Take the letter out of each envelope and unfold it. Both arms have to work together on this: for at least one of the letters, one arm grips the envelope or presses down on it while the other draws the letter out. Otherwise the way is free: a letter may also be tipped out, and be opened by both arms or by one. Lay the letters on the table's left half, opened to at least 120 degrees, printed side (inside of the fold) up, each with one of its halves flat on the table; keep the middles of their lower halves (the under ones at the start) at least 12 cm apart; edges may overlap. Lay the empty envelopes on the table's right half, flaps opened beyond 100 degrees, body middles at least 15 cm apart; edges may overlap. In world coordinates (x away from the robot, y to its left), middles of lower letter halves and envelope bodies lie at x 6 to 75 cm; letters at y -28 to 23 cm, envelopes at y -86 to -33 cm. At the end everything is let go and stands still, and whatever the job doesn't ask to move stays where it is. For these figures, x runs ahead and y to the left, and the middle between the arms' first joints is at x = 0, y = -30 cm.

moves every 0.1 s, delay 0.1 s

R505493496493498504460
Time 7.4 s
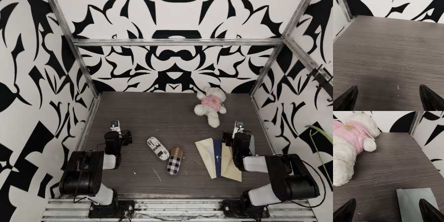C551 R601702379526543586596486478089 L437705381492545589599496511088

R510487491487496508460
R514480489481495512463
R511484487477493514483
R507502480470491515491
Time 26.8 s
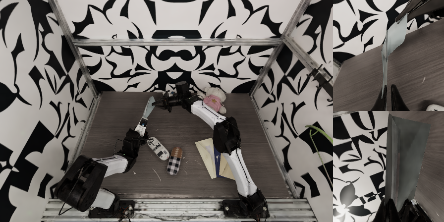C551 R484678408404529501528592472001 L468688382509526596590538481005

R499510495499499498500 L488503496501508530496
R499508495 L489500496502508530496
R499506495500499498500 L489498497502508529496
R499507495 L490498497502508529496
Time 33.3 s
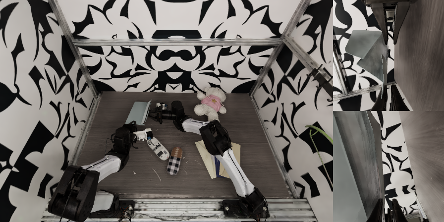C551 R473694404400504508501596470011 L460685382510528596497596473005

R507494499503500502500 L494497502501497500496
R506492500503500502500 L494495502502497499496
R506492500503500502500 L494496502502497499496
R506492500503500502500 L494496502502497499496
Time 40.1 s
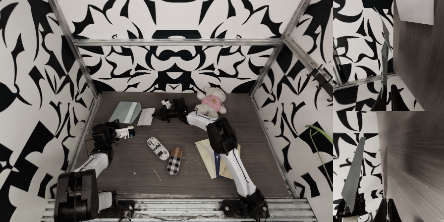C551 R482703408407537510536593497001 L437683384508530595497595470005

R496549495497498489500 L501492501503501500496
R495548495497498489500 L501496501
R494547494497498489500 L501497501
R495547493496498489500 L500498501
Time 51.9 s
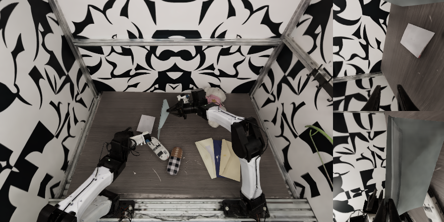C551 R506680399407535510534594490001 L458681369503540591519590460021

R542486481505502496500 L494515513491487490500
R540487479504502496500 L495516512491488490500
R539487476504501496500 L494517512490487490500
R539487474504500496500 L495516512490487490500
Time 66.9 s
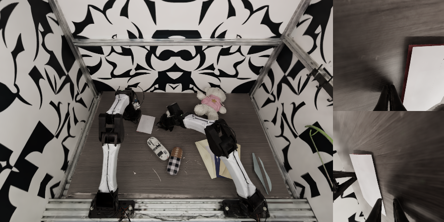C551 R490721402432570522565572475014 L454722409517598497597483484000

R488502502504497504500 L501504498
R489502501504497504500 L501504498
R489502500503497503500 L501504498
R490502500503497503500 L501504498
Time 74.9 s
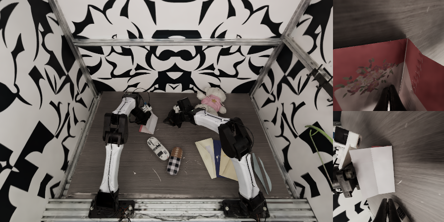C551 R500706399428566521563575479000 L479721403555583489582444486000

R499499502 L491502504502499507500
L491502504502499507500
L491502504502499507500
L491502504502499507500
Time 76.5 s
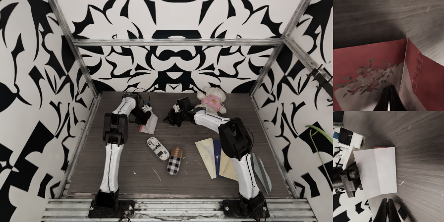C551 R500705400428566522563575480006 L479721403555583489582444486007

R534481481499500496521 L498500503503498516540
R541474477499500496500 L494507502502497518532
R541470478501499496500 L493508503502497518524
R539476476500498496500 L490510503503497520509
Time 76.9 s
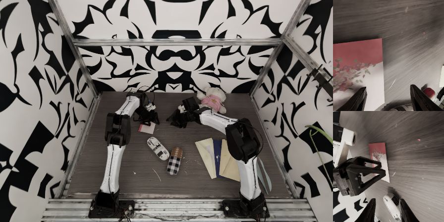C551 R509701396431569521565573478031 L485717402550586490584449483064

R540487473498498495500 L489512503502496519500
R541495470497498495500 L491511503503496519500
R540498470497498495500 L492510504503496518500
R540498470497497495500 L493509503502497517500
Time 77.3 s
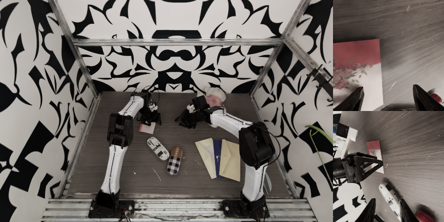C551 R521696390434572522568570477031 L486718402539592492590460482069

R539497470498497495500 L495508503502497516500
R538499470498497495500 L496507503502497515500
R539501468497497494500 L496508502502497516500
R540501468497497494500 L495508503502497517500
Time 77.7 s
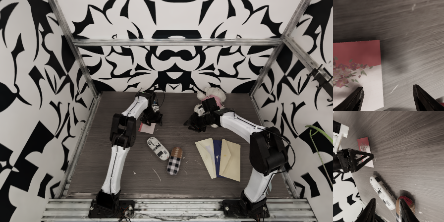C551 R533695383438576521572566477031 L486719402526596495595474481069

R541502468497497494500 L495508503502497518500
R542502467497497494500 L494508502502497518500
R541503467496496494500 L494507502502497518500
R540504466496496494500 L494506502502496517500
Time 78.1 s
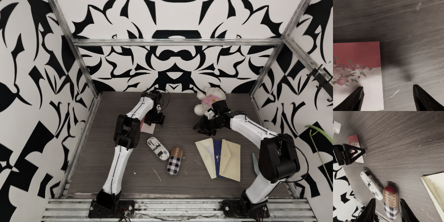C551 R545694378442579520575562476031 L487720402512599497597487480069

R540504465496496494500 L493504501502496515500
R540505463495496494500 L493502500502497514500
R539505464495497494500 L494499500502497512500
R540505464495497494500 L488499501501497510500
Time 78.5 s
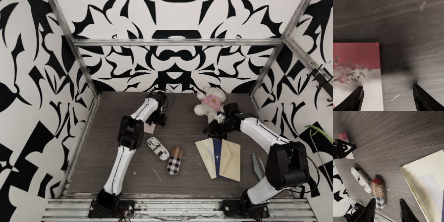C551 R559694370446582518579557475031 L487722403498600500598502480069

R540507463495496493500 L483499502500497508500
R539507463495496493500 L479500503500497507500
R537508463495496493500 L467500505500497506500
R536509462494496493500 L453501507500497506500
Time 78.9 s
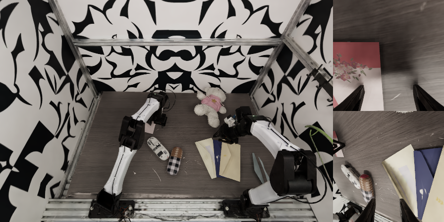C551 R572694364451585518582552475031 L487721403495600501598505480069

R536509462494496493500 L440501509500497506500
R525508468494496494500 L445500508500497506500
R525508468494496495500 L445501508500498507500
R527508467494496495500 L447501506501499507500
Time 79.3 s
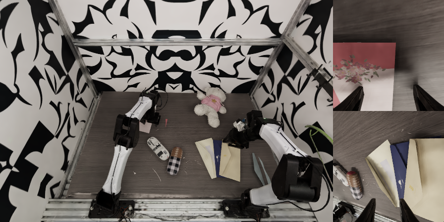C551 R583695358457589516585546474031 L476721405496600501598504483069

R533509464494497494500 L443500505501500507500
R524507468495497495500 L448500504500499507500
R510506474495496497500 L445500504500499507500
R500505480495496499500 L444500503500500507500
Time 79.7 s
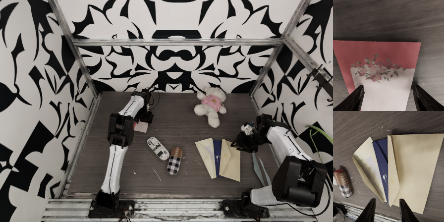C551 R593696353462591515588541474031 L465721407496600501598504483069

R497505483495497501500 L440500502500500507500
R496504484495498501500 L447500501500499507500
R496504485495498501500 L445500501500499507500
R496504485495499501500 L444500500500500507500
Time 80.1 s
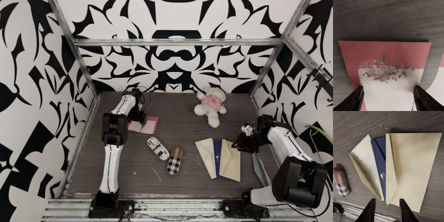C551 R593696352463592514589540476031 L453721408497600501598504483069

R497503487496499501500 L441500500500500507500
R498501491 L438500491500500507500
R499500496 L438500483500499508500
L445500479500500508500
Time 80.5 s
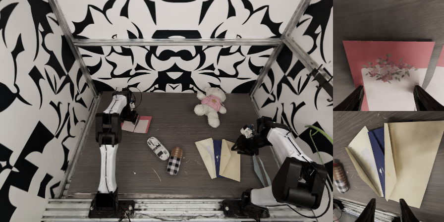C551 R592697348462592510589539475031 L440721407497600501598503483069

L452500474500500507500
L458500469500501507500
L459501462499501507500
L468501472499500506500
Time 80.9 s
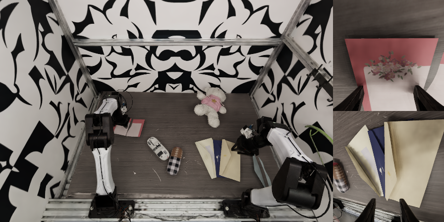C551 R592697348462592510589539475031 L429721399496600503598505483069

L471501470499500506500
L474501466499500505500
L473501455498500505500
L473502450497500505500
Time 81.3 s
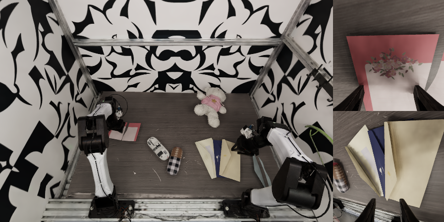C551 R592697348462592510589539475031 L424721391494600505598506483069

L476502450497500505500
L479502450497500504500
L482502460496500504500
L483502459496500504500
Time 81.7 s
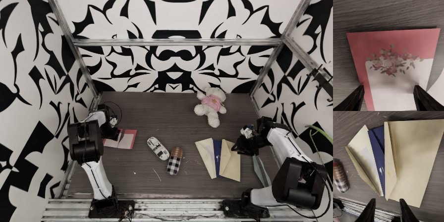C551 R592697348462592510589539475031 L419721377494600505598507484069

L484502456496501504500
L483503446496500504500
L485503456495500503500
L485503457495501503500
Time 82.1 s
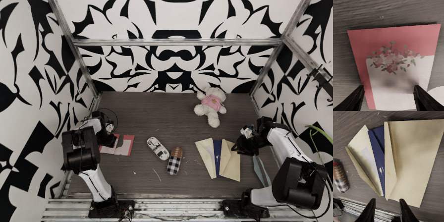C551 R592697348462592510589539475031 L415721366493600506598508484069

L485503456495501503500
L485503447494500503500
L485503441493500503500
L486504442494501503500
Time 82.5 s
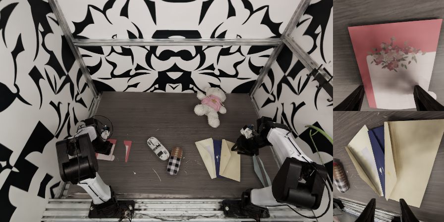C551 R592697348462592510589539475031 L412721356493599507598508484069

L486504441494501503500
L489504453494502502500
L490504454493502502500
L491504451493502502500
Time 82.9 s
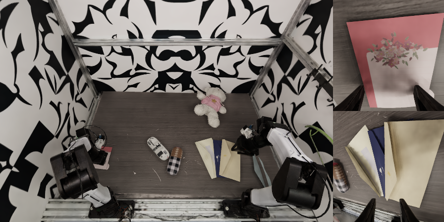C551 R592697348462592510589539475031 L408721343492599508598509485069

L491504448493501502500
L493504450492502501500
L495504456492503501500
L498497465492503501500
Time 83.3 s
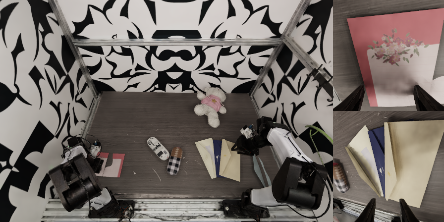C551 R592697348462592510589539475031 L405721333491599509598511486069

L501491472492502501500
L503486480493501500500
L502483487496500500500
L498481493
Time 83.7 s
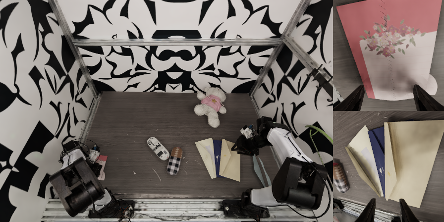C551 R592697348462592510589539475031 L405720326491600503598509482069

L495479498
L494479500
L495480500501499503500
L495480500501499503500
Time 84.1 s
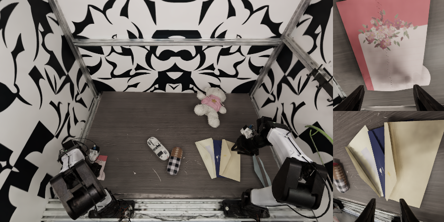C551 R592697348462592510589539475031 L406717325492600501598508482069

L495482500501499503500
L495485501501499503500
L495487501501499503500
L495489501501499503500
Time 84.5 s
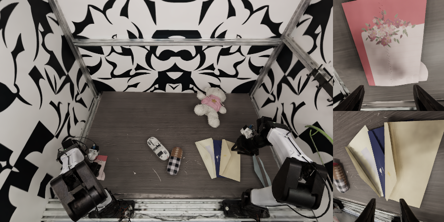C551 R592697348462592510589539475031 L406715325492600501598508482069

L494489502502499503500
L494489502502499503500
L495490502502499502500
L497494501
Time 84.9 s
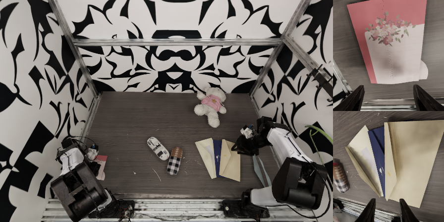C551 R592697348462592510589539475031 L405713325491600502598509482069

L499498499
hold
hold
hold
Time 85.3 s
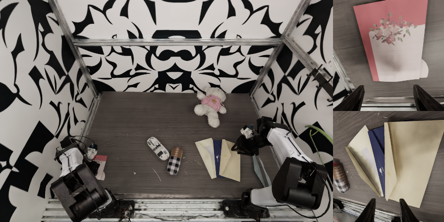C551 R592697348462592510589539475031 L405712325490600502598510483069

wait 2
R499515500501501505500
R498530500503502510500
R498531501503501511500
R497528506506501512500
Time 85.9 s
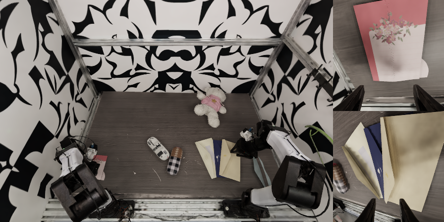C551 R592703346457590509586543472031 L405712325490600502598510483069

R497523513509500513500
R496521511508500510500
R495518510507499507500
R490508511506498503500
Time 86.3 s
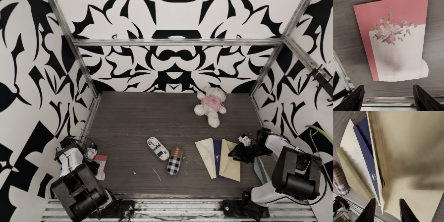C551 R591712346449585512580552471031 L405712325490600502598510483069

R487503512505499502500
R489500510503499501500
R488496507
R489492506500501499500
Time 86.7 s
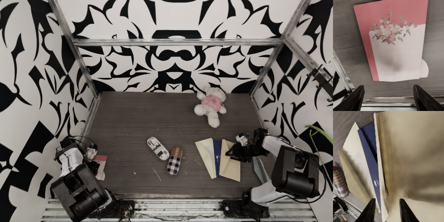C551 R589714349447584515580555476031 L405712325490600502598510483069

R488494505
R490497506501501500500
R494501506502502501500
R495503505
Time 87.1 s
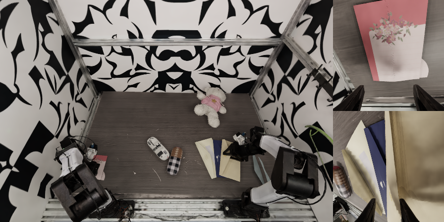C551 R585713350447584515580555476031 L405712325490600502598510483069

R495502503
R496500503
R497499503
R497499502
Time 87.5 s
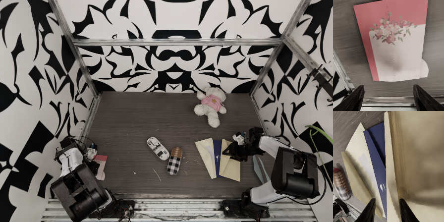C551 R585714350447583516580555475031 L405712325490600502598510483069

R497499501
R497499501
R497499501
R498499500
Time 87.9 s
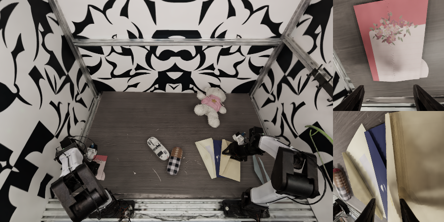C551 R584714351447583517579555475031 L405712325490600502598510483069

hold
hold
hold
R500500500500500500469 L506496504504495496460
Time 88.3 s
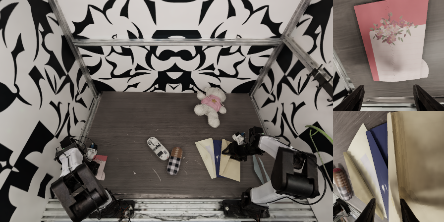C551 R584714351447583517579556475032 L405712325490600502598510483069

R500500500500500500469 L512492508507490491460
R500500500500500500488 L518489512510485487460
L523487515512482483470
R502490499500502501500 L528486517513481481479
